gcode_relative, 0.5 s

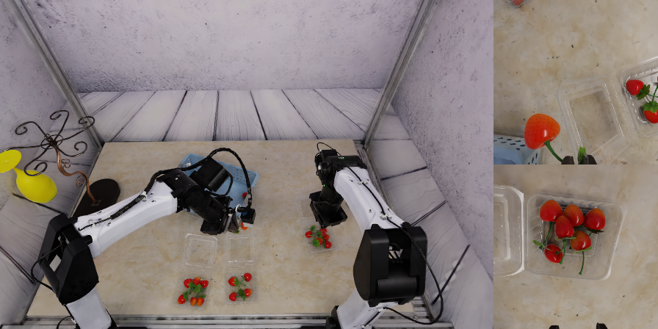R 283 -284 137, -1 1 -100, -96 -29 1, 20. L 250 -28 163, -4 -53 -85, -95 27 -13, 4. Camera -131 -67 874, 66 0 -75, 0 -100 -1

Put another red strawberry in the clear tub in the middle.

T1 G91 G1 X0.0 Y0.0 Z0.0 A0.0 B0.0 C0.0 S20.4
T2 G91 G1 X-47.5 Y-0.6 Z-7.4 A6.6 B-5.2 C-17.2 S0.0
